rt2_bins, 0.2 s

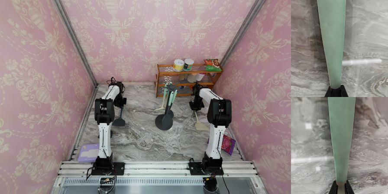R 416 -341 19, -5 -14 -99, 0 -99 14, 10. L 450 271 21, -5 -4 -100, -1 -100 4, 11. Camera -125 67 877, 63 0 -78, 0 -100 -1

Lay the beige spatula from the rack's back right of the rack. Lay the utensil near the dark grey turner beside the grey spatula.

0 128 128 128 128 128 128 255 128 128 128 128 128 128 255
